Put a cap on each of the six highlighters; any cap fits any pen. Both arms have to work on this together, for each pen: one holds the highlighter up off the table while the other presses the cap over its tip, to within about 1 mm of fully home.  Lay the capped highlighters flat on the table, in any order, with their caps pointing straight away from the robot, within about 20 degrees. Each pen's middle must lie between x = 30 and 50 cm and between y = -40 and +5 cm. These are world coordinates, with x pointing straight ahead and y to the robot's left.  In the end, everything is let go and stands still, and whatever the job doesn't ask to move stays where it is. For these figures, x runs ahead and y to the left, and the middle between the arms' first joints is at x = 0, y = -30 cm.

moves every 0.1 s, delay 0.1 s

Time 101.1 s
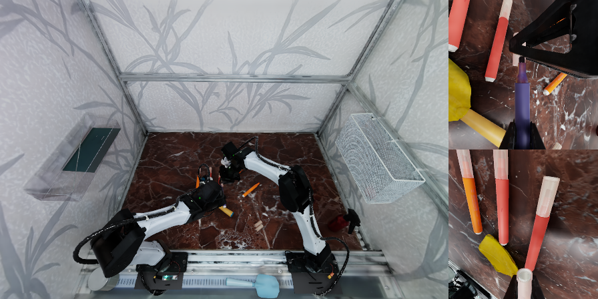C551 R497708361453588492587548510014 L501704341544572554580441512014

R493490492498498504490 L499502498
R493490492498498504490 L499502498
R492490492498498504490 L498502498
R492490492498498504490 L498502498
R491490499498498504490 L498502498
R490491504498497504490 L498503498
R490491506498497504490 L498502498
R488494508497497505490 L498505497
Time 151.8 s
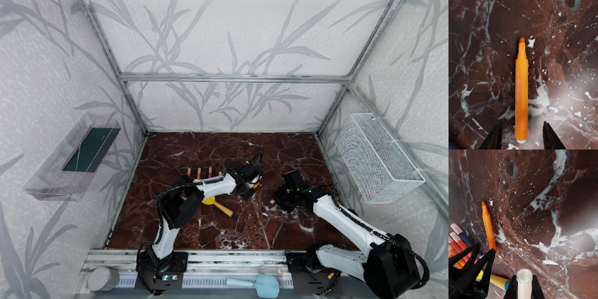C551 R559701337470589533557545432014 L532716353533591526563500422041

L508510506
L508506506501502498500
L508503505502502497500
L508505504501502498500
L506508503
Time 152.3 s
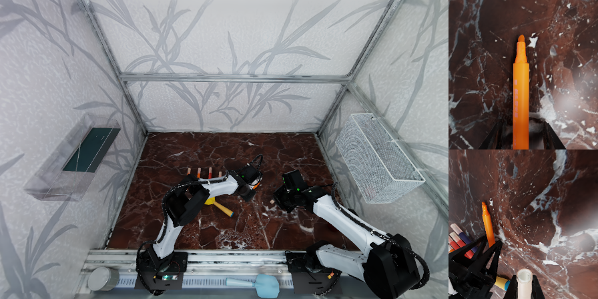C551 R559701337470589533557545431014 L534720354533590527563500422041

L505510502
L504512501
L503515501
L501515499
L500515498498502502500
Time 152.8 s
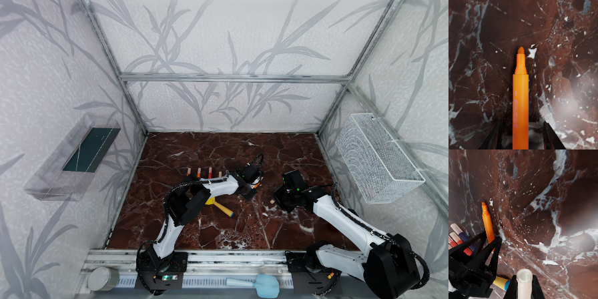C551 R559701337470589533557545431014 L536720356535589528563500422041

L498515497498502503476
L498516496497502503476
L496516495497502503486
L495516494496502504500
L495516494497502504482
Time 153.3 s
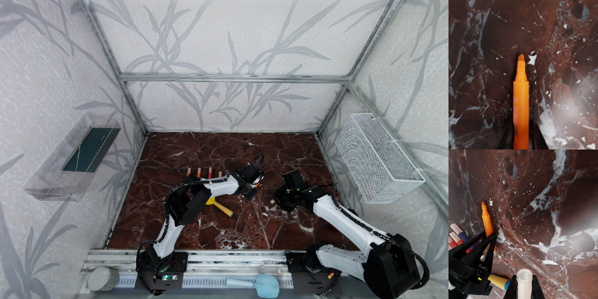C551 R559701337470589533557545431014 L537720357537588530563500422018

L495517494497501504482
L493506493496501504486
L491495492496501504487
L490486491496501504487
L489477490496501504490
L489466489497501503490
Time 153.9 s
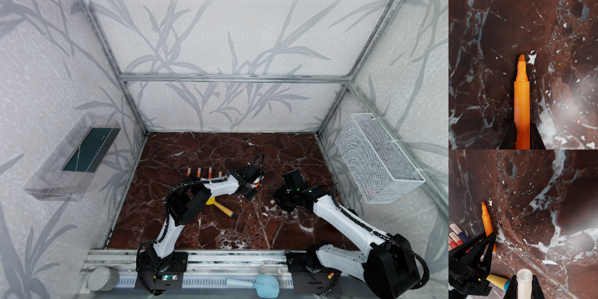C551 R559701336470590533557545431014 L536720356536589529562500422014

L489454490498501502490
L488444490493502496490
L489436492489502489490
R492500513501501501490 L479444489485503484490
R485501525502501502490 L470457483482504481490
